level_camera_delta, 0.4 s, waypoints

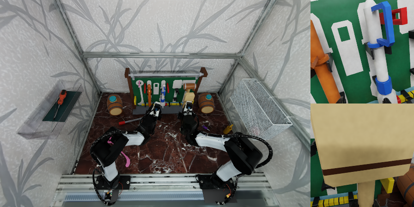R 215 659 518, 19 2 98, 98 -1 -19, 14. L 14 651 525, 22 -10 97, 96 21 -19, 36. Camera 883, 1 77 64, 100 -1 0

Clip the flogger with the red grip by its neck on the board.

R456502513502504501486 L470496498501499501501
